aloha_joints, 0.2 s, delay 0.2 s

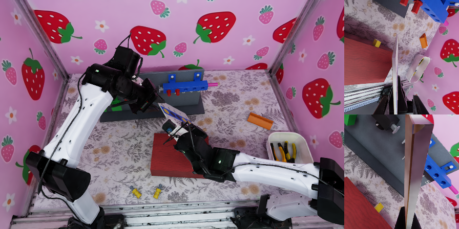R joints 63 80 51 -3 46 -18, 287 -24 218, 92 19 -36, 38 -69 62, 4. L joints -25 100 112 -74 31 -58, 326 59 299, 14 -63 -77, 38 -68 63, 29. Camera -90 42 874, 55 -4 -84, -5 -100 1
[-0.434, 1.749, 1.963, -1.284, 0.541, -1.016, 0.31, 1.096, 1.392, 0.888, -0.056, 0.805, -0.323, 0.04]

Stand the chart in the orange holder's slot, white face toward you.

[-0.324, 1.610, 1.923, -1.488, 0.347, -0.677, 0.32, 1.096, 1.392, 0.888, -0.056, 0.805, -0.323, 0.00]
